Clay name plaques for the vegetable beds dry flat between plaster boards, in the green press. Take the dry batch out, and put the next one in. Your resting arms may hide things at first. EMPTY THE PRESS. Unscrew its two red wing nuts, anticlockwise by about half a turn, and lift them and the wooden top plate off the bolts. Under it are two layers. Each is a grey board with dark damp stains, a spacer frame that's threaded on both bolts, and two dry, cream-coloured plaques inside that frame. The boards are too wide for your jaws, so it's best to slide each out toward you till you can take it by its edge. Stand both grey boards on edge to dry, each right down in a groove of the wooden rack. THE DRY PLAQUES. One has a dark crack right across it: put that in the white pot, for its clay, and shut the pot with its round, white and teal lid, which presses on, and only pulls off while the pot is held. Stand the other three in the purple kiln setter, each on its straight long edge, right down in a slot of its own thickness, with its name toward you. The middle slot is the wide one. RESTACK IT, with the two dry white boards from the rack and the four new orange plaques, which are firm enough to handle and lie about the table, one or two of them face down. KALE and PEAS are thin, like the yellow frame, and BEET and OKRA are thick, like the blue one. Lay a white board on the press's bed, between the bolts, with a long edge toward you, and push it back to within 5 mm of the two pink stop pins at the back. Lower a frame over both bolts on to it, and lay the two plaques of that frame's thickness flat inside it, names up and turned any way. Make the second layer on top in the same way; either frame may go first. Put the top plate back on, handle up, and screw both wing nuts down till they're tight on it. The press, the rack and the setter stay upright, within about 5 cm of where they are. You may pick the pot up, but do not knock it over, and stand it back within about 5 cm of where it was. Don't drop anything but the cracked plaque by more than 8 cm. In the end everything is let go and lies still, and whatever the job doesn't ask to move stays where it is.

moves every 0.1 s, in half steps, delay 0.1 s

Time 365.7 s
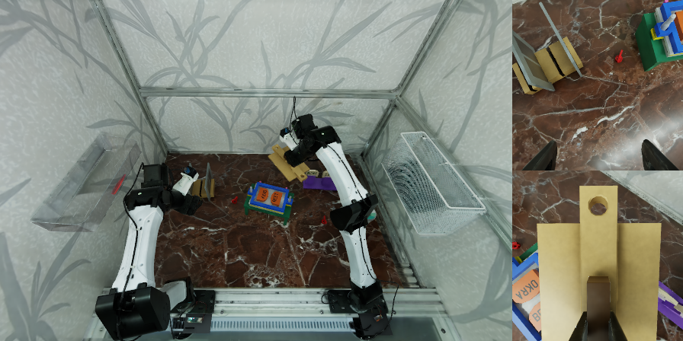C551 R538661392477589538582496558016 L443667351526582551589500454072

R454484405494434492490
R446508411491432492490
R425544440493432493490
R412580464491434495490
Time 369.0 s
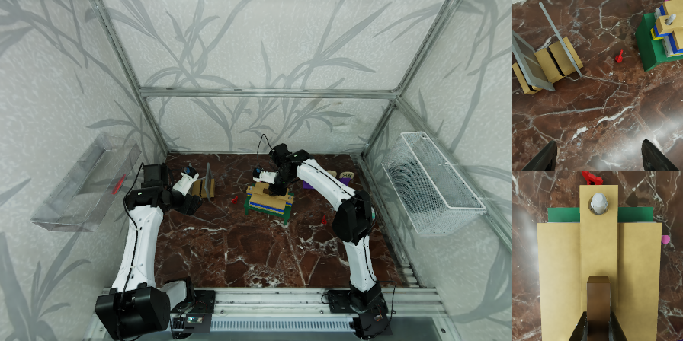C551 R519689371469595508529502596016 L443667351526582551589500454072

R501504499
R501506499
R503506500
R503506500
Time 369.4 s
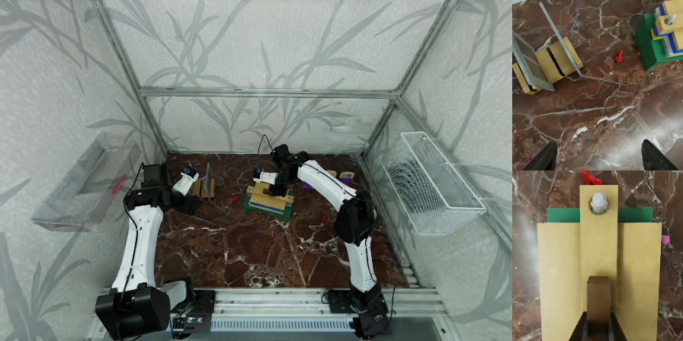C551 R519689371467594509529501596016 L443667351526582551589500454072

R503506500
R501506499
R501506499
R501506499
R503506500
R503506500
R507502493497502497526 L503506521504492501470
R511500485493502496526 L505510545507486501470
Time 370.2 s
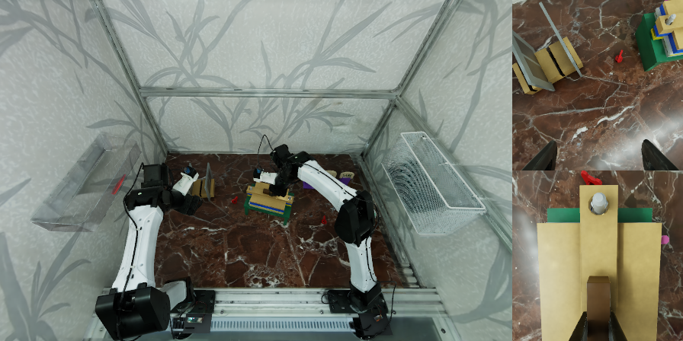C551 R519689371467594509529500596017 L443667351526582551589500455065

R515482481491502495522 L523532567504484501484
R516464476490502493500 L545558578500484500500
R512442487494506495500 L564586584493484499500
R507432498497508497500 L573602587489482501500
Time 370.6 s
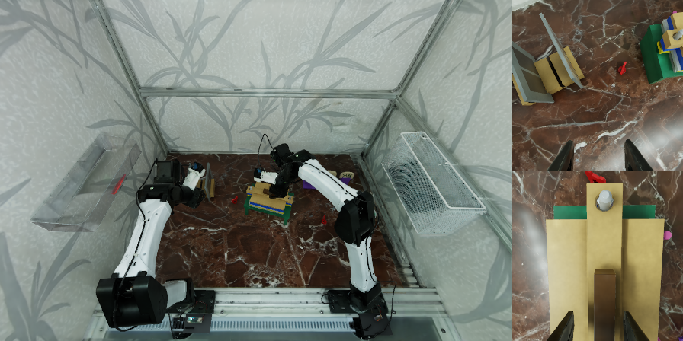C551 R520686370468594508529502596041 L449672360524582552590501457043

R515454498496518496500 L576608589487480502500
R525478493491528492500 L577610588488480505500
R565500467484544488500 L571606583489480506500
R596500449482556484500 L567594581492482506500
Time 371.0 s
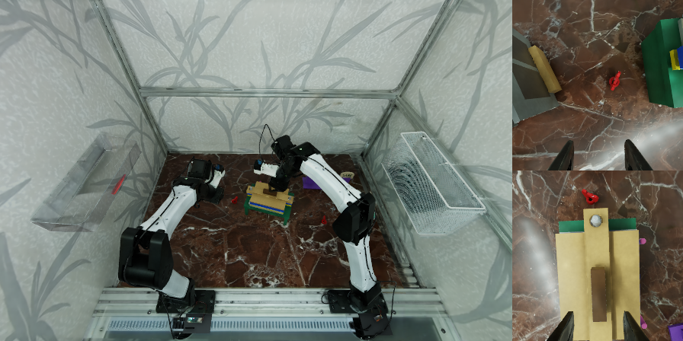C551 R520678371467594510535502594041 L463692371521589542592497460043

R633498429485566484500 L555572573497484506500
R651480431494574486500 L547560561499488504500
R661496446501580487500 L532544542499490504500
R659518463502582486500 L523534528499492504500
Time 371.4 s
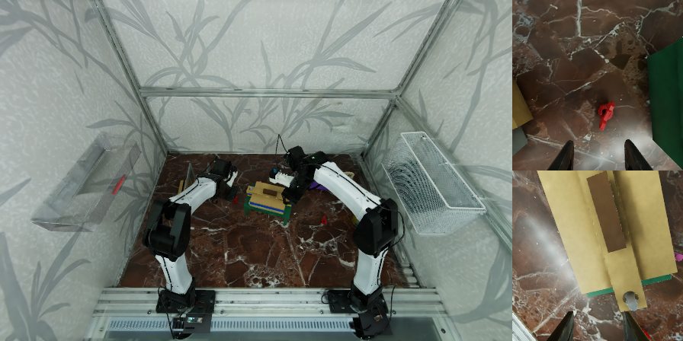C551 R537682357477597505560510580041 L473705381517591537593498464043

R652554483501582484500 L511520515500494503500
R649576496496582483500 L503510508
R636586504496576483500 L502506504
R627584509496570483500 L500506503
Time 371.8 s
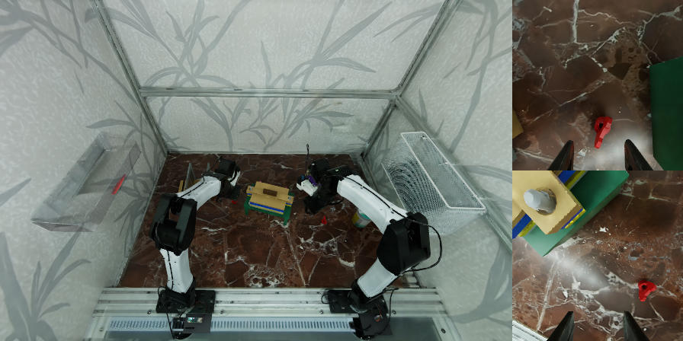C551 R560692351487599506586508550041 L475708383516592537594498465043

R604570510498558485500 L500506503
R588560509498548485500 L500506503
R564546506496536486500 L501506501
R551540500495526488500 L500506500
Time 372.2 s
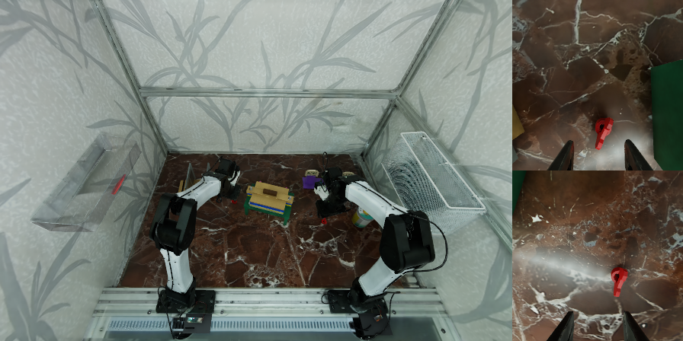C551 R575704352493600505597505524041 L475708384515591538594498466043

R535524497497516489500 L500504500
R528512496498512490500
R522506496497508492500
R522506493497508492500
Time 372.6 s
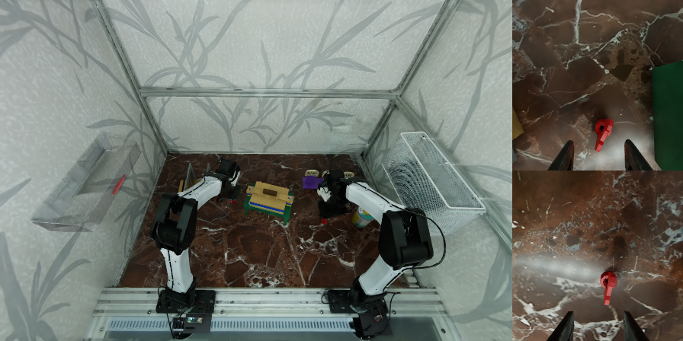C551 R577707352495600505598504518041 L475708384514592538594499466043

R521506492497506492500
R521504492497506492500
R518504492497506492500
R512504492497504495500
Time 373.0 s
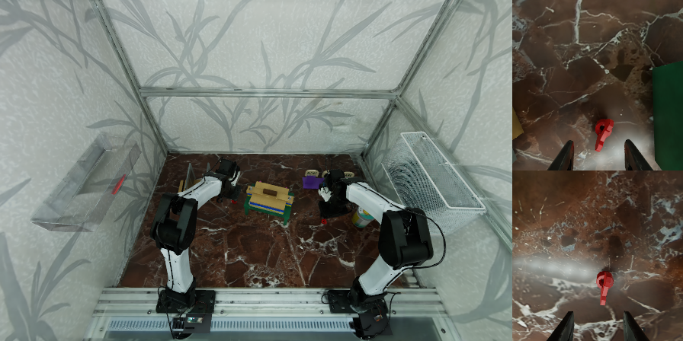C551 R579707352497600505599503517041 L475708384514592538594499466043

R507504493
R504502493
R501500496
hold
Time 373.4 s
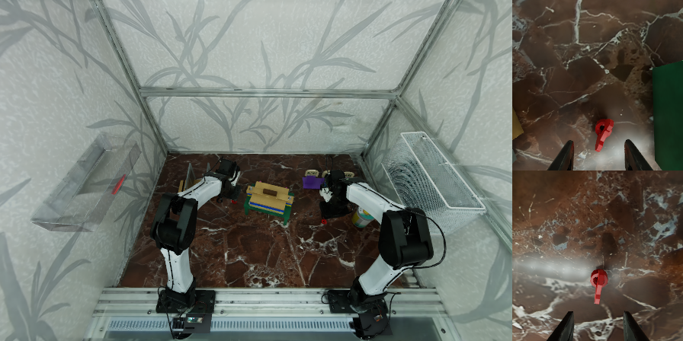C551 R580708352499600504599501515041 L475708384514592538594499466043

hold
hold
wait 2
R498522509501514501500 L503508497500516500500
R495546514501530501500 L504516496500532500500
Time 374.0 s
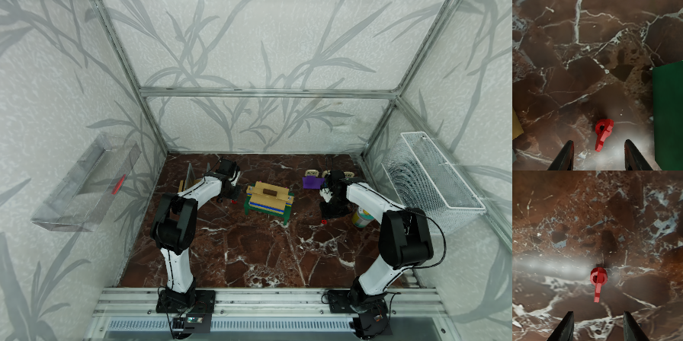C551 R580708351499600503599501515041 L475708384514592538594499466043

R495568514501528501500 L504522493500546503500
R495572514503518500500 L505526488499550501500
R495554517507510501500 L504526487499544501500
R496528523510504501500 L505528483497548500500
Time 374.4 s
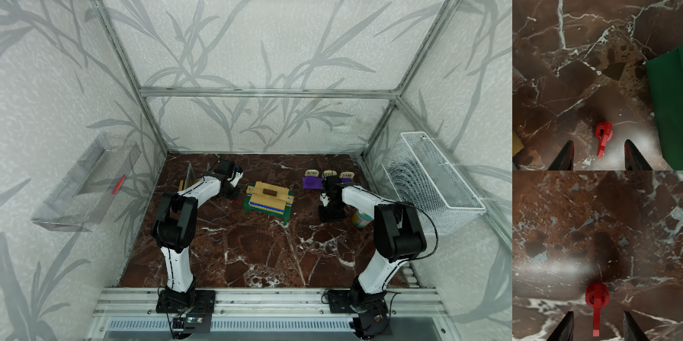C551 R580718350499600499600501503041 L476710384520591535587500451042

R496508523510502501500 L508530483497554500500
R497500519510500501500 L505536483499544499500
R496500513507500501500 L505538486499530499500
R496500510 L506534487500518497500
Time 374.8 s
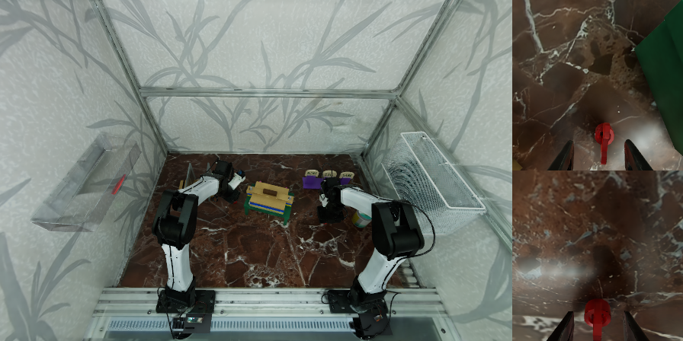C551 R580720352499600502600501502041 L476714383525592530576501435042

R498500509 L507530490500510497500
R497500506 L504528490497508497500
L502526491497506497500
L504526490497506497500
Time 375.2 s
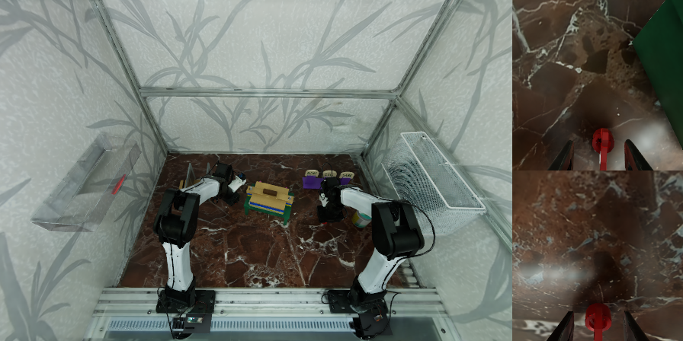C551 R580721353499600503600501502041 L476718383526592530573501432042

L502526489
L502520489
L502516489
L502512489
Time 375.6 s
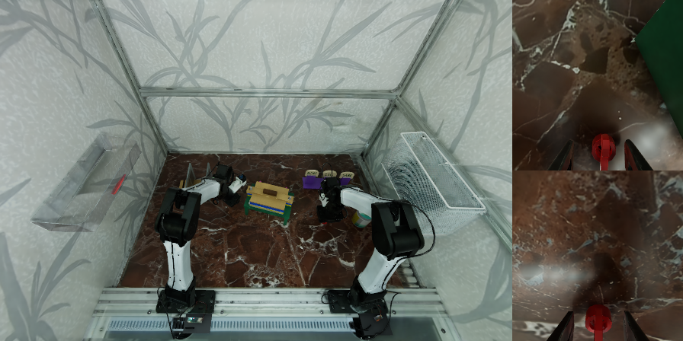C551 R580721353499600504600501502041 L476720383527592530573501431042

L502510489
L501510487
L501510487
L500506492
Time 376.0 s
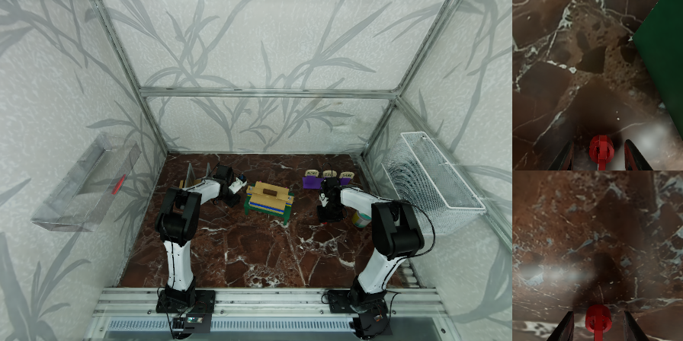C551 R580721353499600504600501502041 L477721383528592529572500430042

L498502496
hold
hold
hold
